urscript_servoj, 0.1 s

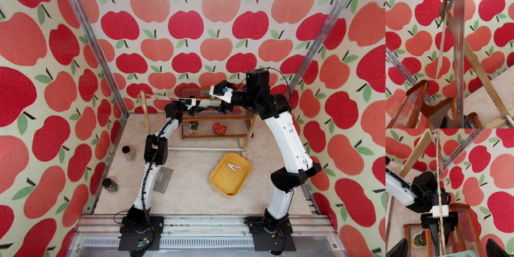R joints 26 108 140 -55 -33 -54, 390 -13 464, 45 83 -32, 76 -18 62, 77. L joints -16 152 136 75 80 -24, 488 -8 320, -19 -97 15, -82 8 -56, 10. Camera -122 69 882, 64 0 -77, 0 -100 1
servoj([0.4520, 1.8894, 2.4476, -0.9608, -0.5736, -0.9394]) # right
rq_move(48) # right
servoj([-0.2878, 2.6472, 2.3786, 1.3130, 1.4030, -0.4255]) # left
rq_move(227) # left

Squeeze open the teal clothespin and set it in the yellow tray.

servoj([0.4462, 1.8957, 2.4417, -0.9637, -0.6019, -0.9549]) # right
rq_move(45) # right
servoj([-0.2868, 2.6417, 2.3850, 1.3219, 1.3981, -0.4206]) # left
rq_move(229) # left
